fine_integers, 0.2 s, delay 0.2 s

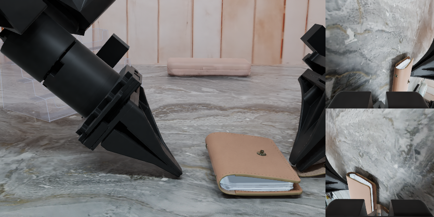R 205 -191 16, -3 68 -73, -1 -73 -68, 7. L 195 -60 11, 1 -76 -65, 4 -65 76, 0. Camera -190 -52 187, 96 0 -29, 0 -100 0
20539,-19074,1626,-23926,11,398,738,19478,-6013,1148,22806,537,-151,0

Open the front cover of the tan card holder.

20640,-19157,1143,-24132,-203,354,956,19796,-6524,1948,22533,440,43,0
